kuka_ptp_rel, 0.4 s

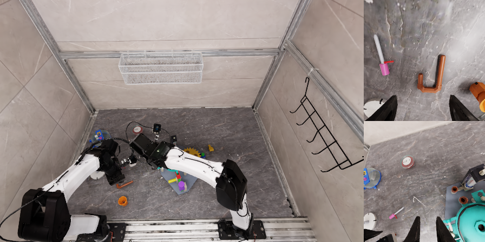R joints 60 112 99 -40 31 56, 322 88 196, 70 19 -69, -1 -96 -27, 22. L joints -7 80 49 -56 3 53, 233 264 71, 7 -7 -100, -87 -49 -3, 66. Camera -104 -50 896, 64 0 -77, -2 -100 -1

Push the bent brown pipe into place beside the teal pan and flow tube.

R: PTP_REL {A1 4.55, A2 2.72, A3 0.38, A4 3.66, A5 5.44, A6 2.94}
R: GRIP(23.0)
L: PTP_REL {A1 -0.10, A2 0.71, A3 -1.57, A4 1.17, A5 0.51, A6 0.42}
L: GRIP(66.9)
